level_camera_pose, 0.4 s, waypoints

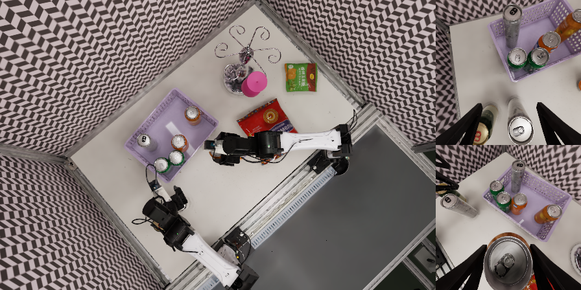R -2 1150 141, -65 76 2, 3 0 100, 66. L -195 1182 -21, -28 82 50, 88 1 47, 84. Camera 1382, 0 99 14, 100 0 0
R499788285435576502503500600066 L451796245472582550588501547084

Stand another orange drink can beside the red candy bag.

R509776277424565502503501600025 L453796251478584550593502537085
